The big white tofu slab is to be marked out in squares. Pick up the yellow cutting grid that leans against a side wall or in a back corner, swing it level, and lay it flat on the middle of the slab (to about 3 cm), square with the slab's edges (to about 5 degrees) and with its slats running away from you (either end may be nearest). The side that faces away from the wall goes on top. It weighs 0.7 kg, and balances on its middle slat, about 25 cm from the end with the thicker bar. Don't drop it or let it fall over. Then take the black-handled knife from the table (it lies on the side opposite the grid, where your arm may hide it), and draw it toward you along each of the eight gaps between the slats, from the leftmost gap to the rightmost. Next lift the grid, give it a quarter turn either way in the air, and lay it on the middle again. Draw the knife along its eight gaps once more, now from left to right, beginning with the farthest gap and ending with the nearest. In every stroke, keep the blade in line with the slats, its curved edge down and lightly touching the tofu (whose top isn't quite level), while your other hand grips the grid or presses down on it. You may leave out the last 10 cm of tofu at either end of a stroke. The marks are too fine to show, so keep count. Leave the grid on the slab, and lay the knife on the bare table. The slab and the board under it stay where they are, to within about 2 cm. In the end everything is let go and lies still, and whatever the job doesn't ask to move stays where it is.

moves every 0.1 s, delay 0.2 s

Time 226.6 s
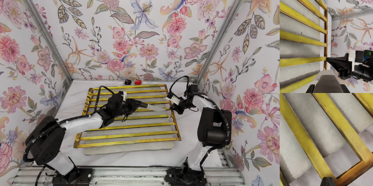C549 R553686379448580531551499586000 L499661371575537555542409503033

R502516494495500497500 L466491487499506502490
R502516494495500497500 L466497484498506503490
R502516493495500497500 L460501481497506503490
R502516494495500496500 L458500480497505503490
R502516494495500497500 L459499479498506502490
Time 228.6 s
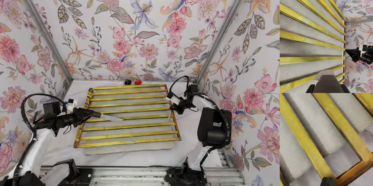C549 R553686379448580531551499586000 L429658353570543557548413507033

R502516494496500496500 L477498486501503497490
R502516494496500497500 L480498487501503497490
R503516494495500497500 L485496488501504496490
R503516493495500497500 L485494491501503495490
R502516493495500497500 L489493492501503495490
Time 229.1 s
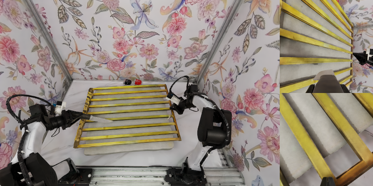C549 R553686379448580531551499586000 L416661352566546559552415508033

R502516494495500497500 L496491492501503494490
R502516494496500496500 L498490494501502493490
R502516494495500496500 L499490496500500493490
R502516493495500497500 L498490497500499492490
R503516494495500497500 L497490498500499493490
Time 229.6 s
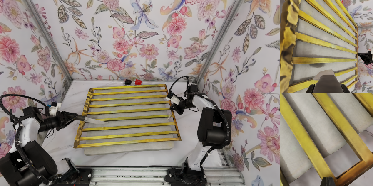C549 R553686379448580531551499586000 L409662351565548559555417508033

R503516494495500497500 L496490499500499493490
R502516493495500497500 L497490499500499493490
R502516494496500496500 L499491498500499492490
R502516494496500496500 L502491497499500492490
R502516493495500497500 L503490497499500492490
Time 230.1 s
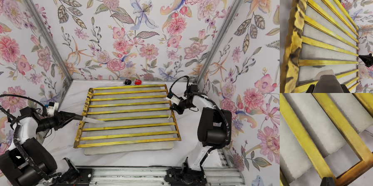C549 R553686379448580531551499586000 L406663352563548561555417508033

R503516494495500497500 L505490497499500492490
R503516493495500497500 L505490497500500492490
R502516494495500497500 L505490497499500492490
R502516494496500496500 L505490497499500492490
R502516494496500496500 L505490497499500492490
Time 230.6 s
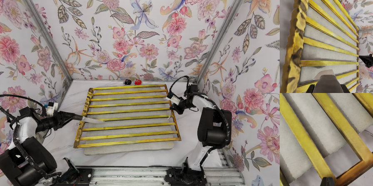C549 R553686379448580531551499586000 L405663352563548561555417508033

R502516493495500497500 L505493497500501493490
R503516494495500497500 L505496497499501495490
R503516494495500497500 L503498498
R502516494495500496500 L502499499
R502516494496500496500
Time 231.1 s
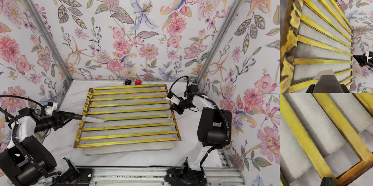C549 R553686379448580531551499586000 L406660351566544560549414509033

R502516494496500496500
R503516494495500497500
R503516494495500497500 L497513502501500502490
R503516494495500497500 L495525503503500504490
R502516494495500496500 L495534501500500507490
R502516494496500497500 L495538498498499509490
R502516494496500496500 L499529499497499509490
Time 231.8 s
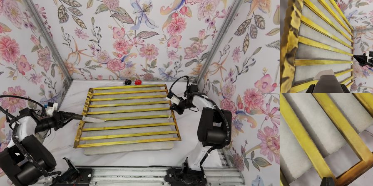C549 R553686379448580531551499586000 L406663351566544561550414508033

R503516493495500497500 L503524499495499507490
R502516494495500497500 L510518501495498507490
R502516493495500497500 L515518503495498507490
R502516494495500496500 L517518503495497507490
R502516494495500496500 L516519504495496506490
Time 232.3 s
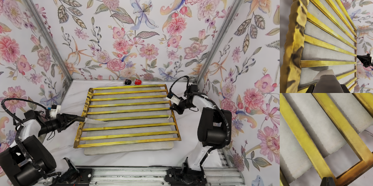C549 R553686379448580531551499586000 L409668352566544561551414507033

R502516493495500497500 L515519505495495505490
R503516494495500497500 L514518506495494505490
R503516494495500496500 L514517506495494505490
R502516494496500496500 L514516507496493505490
R502516494496500496500 L514516508497493505490
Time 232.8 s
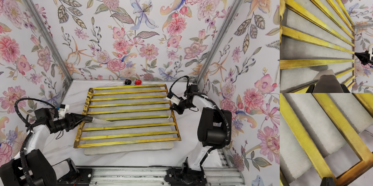C549 R553686379448580531551499586000 L420668353568543559549413506033

R503516494495500497500 L514515509497493504490
R503516494495500497500 L514515509497492504490
R503516494495500497500 L515515510498492504490
R502516494496500496500 L516515509498491504490
R502516494496500496500 L516515510498491504490
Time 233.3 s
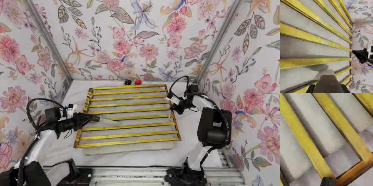C549 R553686379448580531551499586000 L430669353571542557547412506033

R502516493495500497500 L516518510497491504490
R503516494495500497500 L517520510496491504490
R503516494495500496500 L518520510497491504490
R502516493495500496500 L518520511497491504490
R502516494496500497500 L517518512498490504490
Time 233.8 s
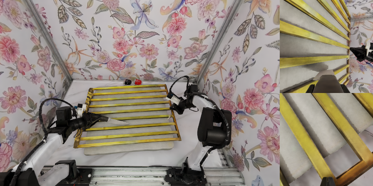C549 R553686379448580531551499586000 L443669353573541554546411506033

R503516494496500497500 L517515512499490504490
R503516493495500497500 L518513513501490504490
R502516493495500497500 L519511513501490504490
R502516493495500496500 L519510514502490503490
R502516494495500496500 L519509514502490503490
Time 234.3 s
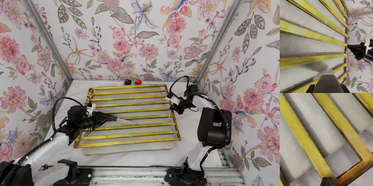C549 R553686379448580531551499586000 L456670354576541551545411505033

R502516494495500496500 L520508514502489503490
R503516494495500497500 L521507513502489503490
R503516494495500497500 L521507513501489503490
R503516494496500496500 L521508514501490503490
R502516494496500496500 L521508514501490503490
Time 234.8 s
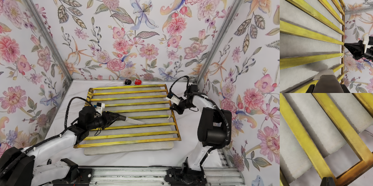C549 R553686379448580531551499586000 L469670355577539551544410503033

R502516494495500496500 L522509513502490503490
R502516494495500497500 L523509511502490503490
R503516494495500497500 L523510510501490503490
R503516494495500497500 L523511510501490503490
R502516494495500496500 L523512510501490504490
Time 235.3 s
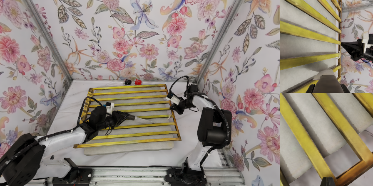C549 R553686379448580531551499586000 L484670356577538551543410503033

R502516494496500496500 L523513509501490504490
R502516494496500497500 L524514508500490504490
R503516494495500497500 L518516506500491505490
R503516494495500496500 L513518505499492506490
R502516493495500496500 L506510504500493504490
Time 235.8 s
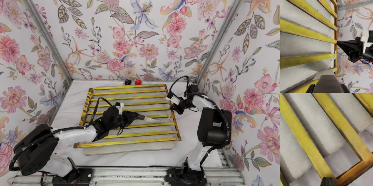C549 R553686379448580531551499586000 L497670356577537552542409502033

R502516494496500497500 L503502504501495502490
R503516494496500497500 L500480506502495501490
R503516493495500496500 L499458509504494500490
R502516493495500496500 L498460508504494499490
R502516494495500497500 L497464507506494497490
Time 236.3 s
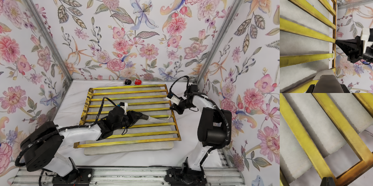C549 R553686379448580531551499586000 L502669356576540552544410504033

R503516494495500497500 L496475507506494497490
R503516494495500496500 L497483507506494497490
R502516494495500496500 L498481508507494496490
R502516494496500496500 L499477509508494495490
R503516494496500496500 L499478509508495495490
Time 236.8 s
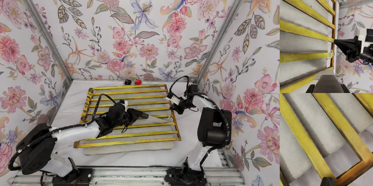C549 R553686379448580531551499586000 L501665356575543551546412506033

R503516494495500497500 L499479509507495495490
R503516494495500497500 L500483507505497496490
R502516493495500496500 L500490504503498497490
R502516494495500496500 L501495502
R502516494496500497500 L501498500
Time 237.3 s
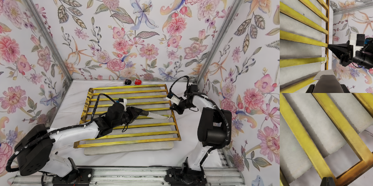C549 R553686379448580531551499586000 L501660357574537556543410503033

R503516494495500497500
R503516494495500496500
R502516494495500496500
R502516494496500497500 L493503494498503502490
R503516494496500497500 L486505489496506504490
R503516494495500496500 L472503485495507505490
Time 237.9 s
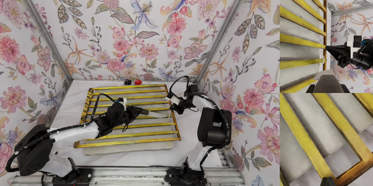C549 R553686379448580531551499586000 L501659358574535557542409502033

R502516493495500496500 L461506484494507506490
R502516493495500497500 L462514486493506507490
R503516494495500497500 L461523482492506508490
R503516494495500496500 L461528479491507509490
R502516494495500496500 L457529477490506509490
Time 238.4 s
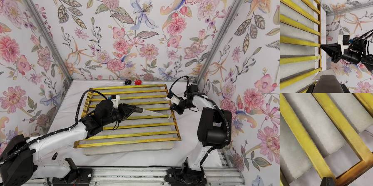C549 R553686379448580531551499586000 L490650355577533554540408498033

R502516494496500496500 L456525476491506507490
R503516494496500496500 L457524474491506506490
R503516494495500497500 L459528472490507507490
R503516494495500497500 L460528470489507507490
R502516493495500497500 L462528468489508506490
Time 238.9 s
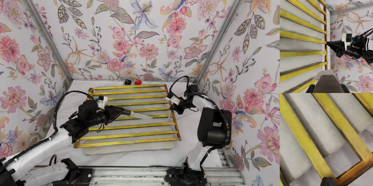C549 R553686379448580531551499586000 L472649350577535553542409499033

R502516494495500496500 L464528467489508505490
R502516494496500496500 L464527467489509504490
R502516494495500496500 L464526467490509503490
R503516494495500497500 L467525469490509502490
R503516494495500497500 L467524471490508501490
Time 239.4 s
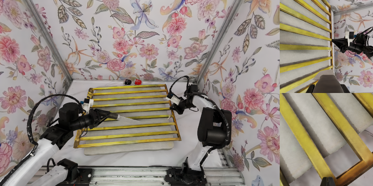C549 R553686379448580531551499586000 L457648345576537553545411498033

R503516494495500496500 L468523474489507500490
R502516494496500496500 L473519478490506499490
R502516494496500496500 L475512480493506499490
R503516494495500497500 L474510482494505498490
R503516494495500497500 L471511483493504498490
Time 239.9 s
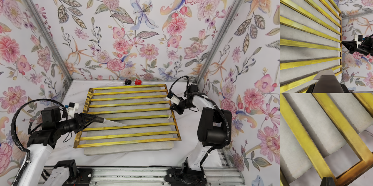C549 R553686379448580531551499586000 L439652341572542555550413502033

R503516493495500496500 L473511482493504498490
R502516494495500496500 L476512480493506497490
R502516494496500496500 L478512480494506497490
R503516494496500496500 L490508481495506494490
R503516494495500497500 L494505483495506493490
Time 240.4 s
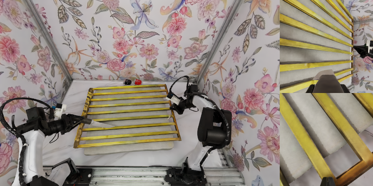C549 R553686379448580531551499586000 L421655341565551557557418508033

R503516494495500497500 L495502484495504492490
R502516493495500496500 L491501488494502491490
R502516494495500496500 L493503488494501490490
R502516494495500496500 L500502488494501490490
R503516494495500496500 L503501489494500489490
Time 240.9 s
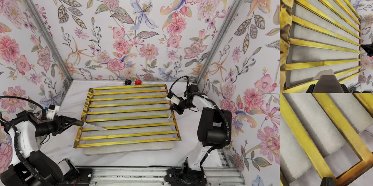C549 R553686379448580531551499586000 L411658340563554556561421507033

R503516494496500496500 L504499492494499488490
R503516494496500496500 L502499493494498488490
R503516494495500496500 L502499494493497487490
R503516494495500497500 L502499494493497487490
R503516494495500497500 L503499495493497487490
